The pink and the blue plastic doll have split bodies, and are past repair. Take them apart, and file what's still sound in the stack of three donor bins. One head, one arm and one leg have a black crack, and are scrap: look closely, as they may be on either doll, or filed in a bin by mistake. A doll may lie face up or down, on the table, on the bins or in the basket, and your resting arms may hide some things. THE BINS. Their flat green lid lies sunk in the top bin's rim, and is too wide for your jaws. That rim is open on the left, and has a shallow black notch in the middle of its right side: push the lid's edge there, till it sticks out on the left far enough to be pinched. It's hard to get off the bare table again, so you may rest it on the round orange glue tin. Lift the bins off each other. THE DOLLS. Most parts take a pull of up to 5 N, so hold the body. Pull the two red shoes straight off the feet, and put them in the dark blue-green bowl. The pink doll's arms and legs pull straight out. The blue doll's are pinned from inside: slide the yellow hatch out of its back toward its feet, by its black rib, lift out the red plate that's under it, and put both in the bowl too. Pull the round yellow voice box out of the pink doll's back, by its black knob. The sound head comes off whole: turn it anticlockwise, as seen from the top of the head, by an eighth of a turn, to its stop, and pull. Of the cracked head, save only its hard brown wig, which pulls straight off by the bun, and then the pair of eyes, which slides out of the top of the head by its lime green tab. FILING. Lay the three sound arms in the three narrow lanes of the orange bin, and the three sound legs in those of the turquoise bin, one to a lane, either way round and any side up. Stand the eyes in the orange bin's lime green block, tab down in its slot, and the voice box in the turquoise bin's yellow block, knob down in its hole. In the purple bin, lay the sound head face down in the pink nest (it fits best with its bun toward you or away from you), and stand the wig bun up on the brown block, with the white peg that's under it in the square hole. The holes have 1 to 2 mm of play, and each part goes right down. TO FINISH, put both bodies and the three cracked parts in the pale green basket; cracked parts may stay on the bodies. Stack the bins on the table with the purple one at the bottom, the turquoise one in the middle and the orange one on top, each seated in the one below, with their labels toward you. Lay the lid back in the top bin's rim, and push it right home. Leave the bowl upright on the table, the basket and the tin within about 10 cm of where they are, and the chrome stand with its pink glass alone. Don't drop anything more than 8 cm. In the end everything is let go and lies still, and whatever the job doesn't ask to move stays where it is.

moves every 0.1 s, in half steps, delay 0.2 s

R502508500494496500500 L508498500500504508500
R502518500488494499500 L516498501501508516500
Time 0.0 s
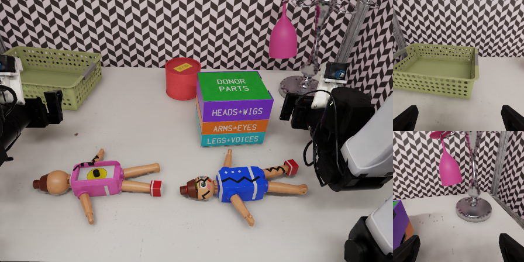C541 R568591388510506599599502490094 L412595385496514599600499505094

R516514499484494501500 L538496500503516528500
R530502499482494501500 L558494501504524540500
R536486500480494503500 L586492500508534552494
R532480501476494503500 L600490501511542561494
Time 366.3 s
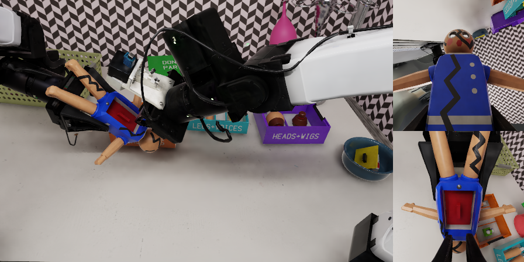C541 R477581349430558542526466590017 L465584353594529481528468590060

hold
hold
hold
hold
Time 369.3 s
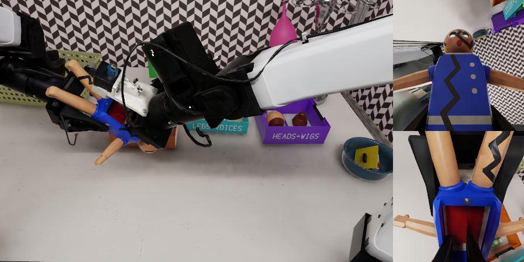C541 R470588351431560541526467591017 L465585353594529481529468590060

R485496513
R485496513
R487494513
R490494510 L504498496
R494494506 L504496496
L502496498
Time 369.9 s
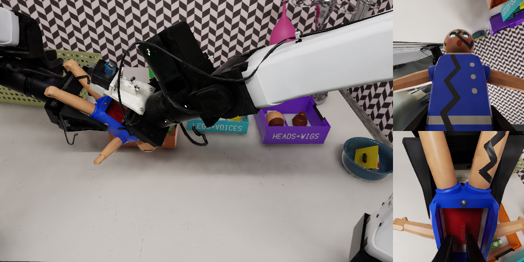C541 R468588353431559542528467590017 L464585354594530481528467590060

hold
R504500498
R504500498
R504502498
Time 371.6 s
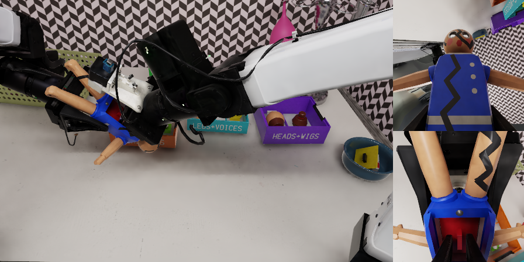C541 R468587353431558543528467590017 L464584353594529481528468590060

hold
R502504498500498498483
R500502498500498498482
R500502498500498500495
hold
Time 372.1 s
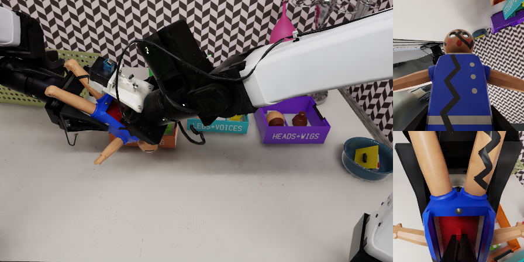C541 R468587353431558543529467590004 L464584353594529481528468591060

hold
R498502498
R498502498
R498502498
hold
R498502496
R498502498
hold
hold
R498502498
R498502498
hold
R498502498
R498502496
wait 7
R504502496
R508502494498500498497
R517494489
R525488485
R531482479
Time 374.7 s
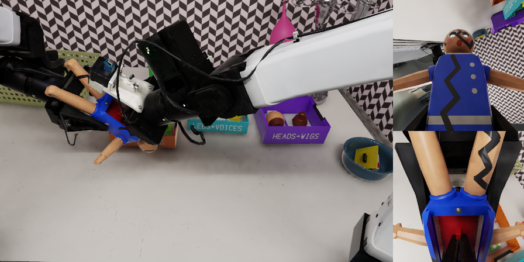C541 R468587353431558543529467590004 L464584353594529481528468590060

R533478477
R533476479
R531474483
R523478487
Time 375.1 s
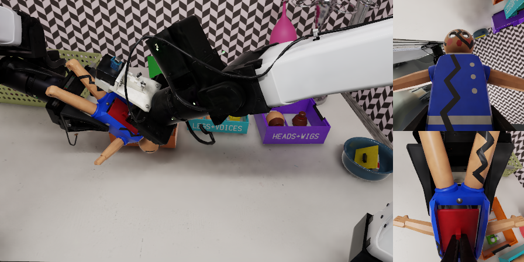C541 R473584350431558543528467590004 L465584353594529480529468590060

R518480491502502500497
R512486497
R508490498
R506492500
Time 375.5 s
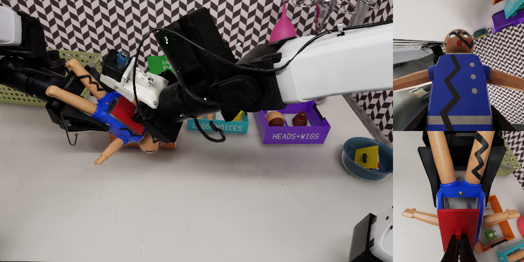C541 R475582349430558542527467591004 L465584353594529480529468590060

R506492500
R506492500
R506492500
R504492502
R504488508
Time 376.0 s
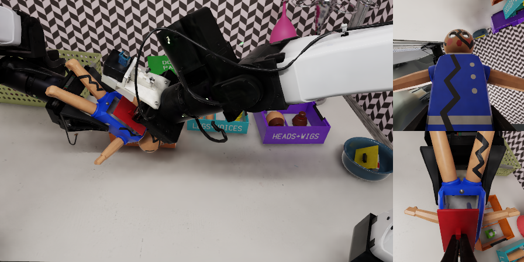C541 R475582348431559541526468591004 L465584354594529481529467590060

R502488510504506502497
R502490510504506502497
R502492508
R500492508
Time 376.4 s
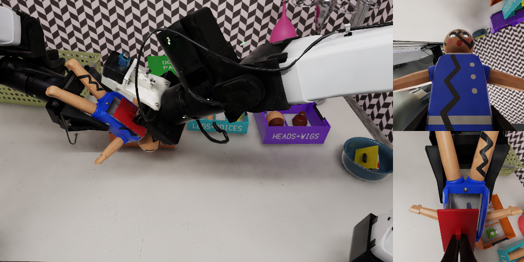C541 R476582347431559541526468591004 L465584354594529481529467590060

R500492506
R498494504
R498494502
R496494502
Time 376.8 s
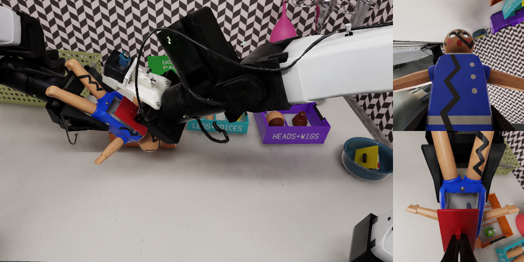C541 R476582348432559543527467590004 L465584354594529481529467590060

R496494502
R496494500
R496494500
R496494500
R498496502
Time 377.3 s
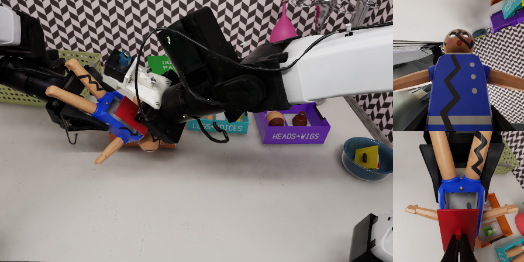C541 R476582348431559543528467590004 L465584354594529481529467590060

R498496502
hold
hold
hold
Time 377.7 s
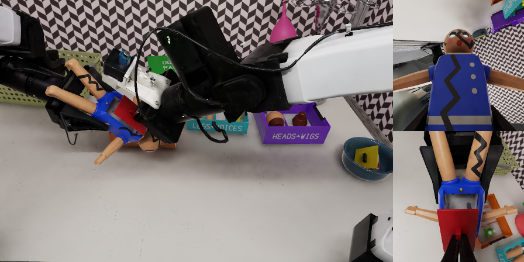C541 R476581348431558543528467590004 L465584353594529481529467590060

R510504500494504500497
R522510501490510498497
R550516502482520495497
R576524503474530493497
R614536507466542488497
R640552508459552486497
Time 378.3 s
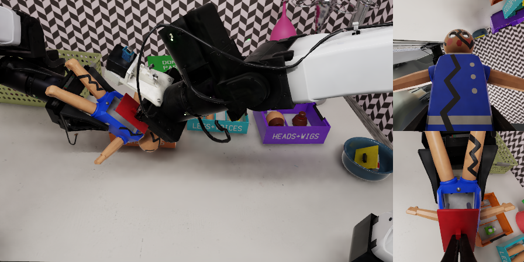C541 R479579348432558544534472590004 L465584353594529481529467590060

R660566507453558484497
R666568504449560484497
R668570502447560484497
R664568497445560483497
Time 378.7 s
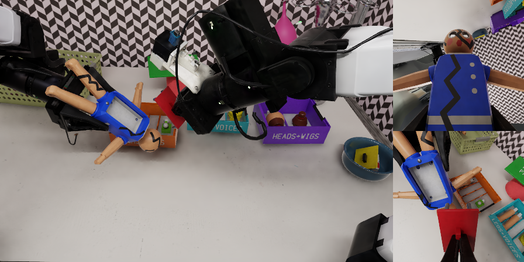C541 R499579352445566551558486580004 L465584353594529481529467590060

R660570493443558485497
R657568487441554487497
R653560485442554489497
R645550483444552493497
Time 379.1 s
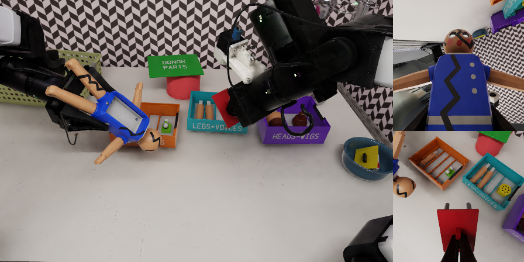C541 R524584357465578552582498557004 L465584353594529481529467590060

R639540486448552496497
R635538488448552498497
R633544486446552500497
R631546484444552499497
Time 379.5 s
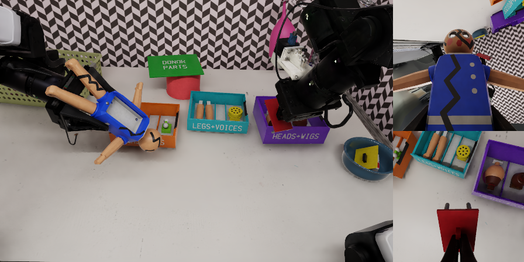C541 R549588360484588545596505526004 L465584353594529481529467590060

R631546484446552502497
R629544484446552502497
R627546484448552504497
R625548486448552504497
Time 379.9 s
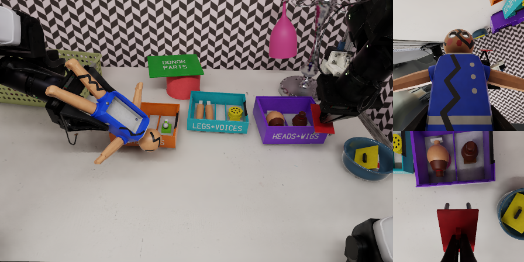C541 R573592364497596529599506491004 L465584353594529481529467590060

R613548487454546504497
R599550488460542504497
R569554483468530505497
R549558480474522505497
